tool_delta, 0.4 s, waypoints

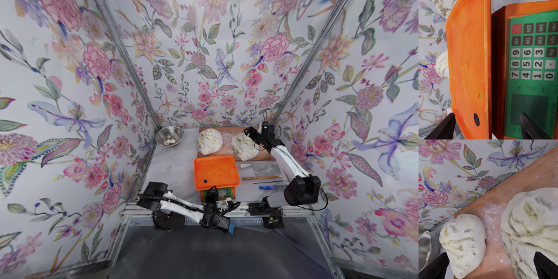R 293 636 568, -24 55 80, 78 60 -17, 92. L 32 754 198, 23 52 82, 4 84 -55, 67. Camera 893, 0 78 63, 100 0 0

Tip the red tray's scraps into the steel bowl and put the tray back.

R500500500500500500501 L481458470505501498526
